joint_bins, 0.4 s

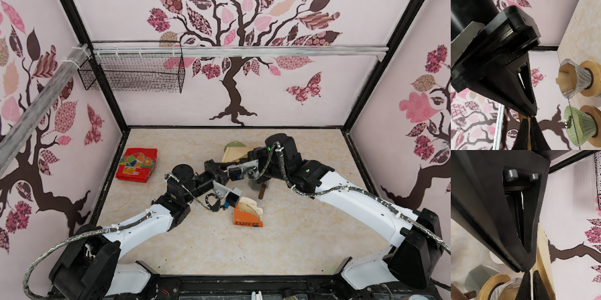R joints 42 82 70 -20 -3 -72, 321 -4 273, 59 61 -52, 59 11 80, 5. L joints -33 74 35 38 23 88, 301 29 273, 56 -83 -1, -3 -1 -100, 1. Camera -152 57 885, 65 0 -76, 0 -100 0

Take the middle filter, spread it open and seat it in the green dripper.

126 114 124 120 125 129 2 128 128 128 128 129 127 1
